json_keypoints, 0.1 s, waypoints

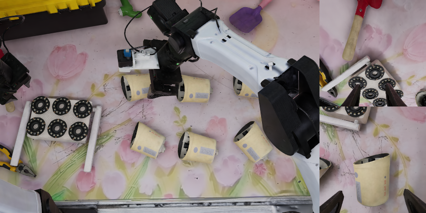R 344 93 68, -12 53 -84, 98 18 -3, 92. L 294 397 107, 5 0 -100, 76 -65 3, 40. Camera -5 2 861, 33 8 -94, 3 -100 -7
{"right": {"points": [358.1, 29.6, 168.5, 288.3, 83.0, 69.3, 398.7, 103.6, 66.5]}, "left": {"points": [288.6, 396.5, 226.5, 316.8, 377.2, 107.7, 271.7, 416.0, 105.6]}}

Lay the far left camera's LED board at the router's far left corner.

{"right": {"points": [356.8, -4.4, 206.8, 285.8, 49.2, 108.4, 396.3, 72.3, 106.0]}, "left": {"points": [283.3, 424.3, 246.5, 304.5, 403.3, 126.6, 260.9, 442.3, 126.4]}}
